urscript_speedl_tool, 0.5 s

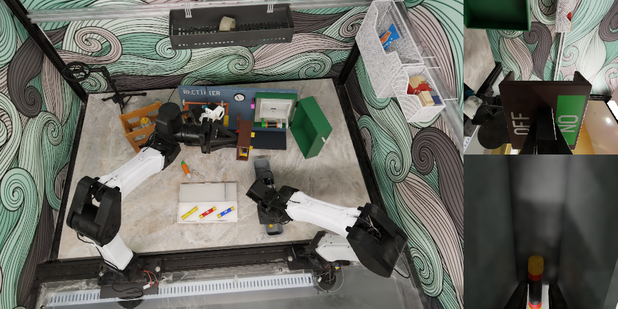R 124 967 257, -1 99 13, 99 0 13, 19. L -5 698 406, 99 2 -14, 2 -100 4, 13. Camera 992, -1 89 46, 100 1 0

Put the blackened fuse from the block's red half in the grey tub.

speedl(in_tool([0.008, -0.026, -0.122, 0.00, -0.01, -0.34]), a=5) # right
rq_move(188) # right
speedl(in_tool([0.000, 0.000, 0.000, 0.00, 0.00, 0.00]), a=5) # left
rq_move(255) # left
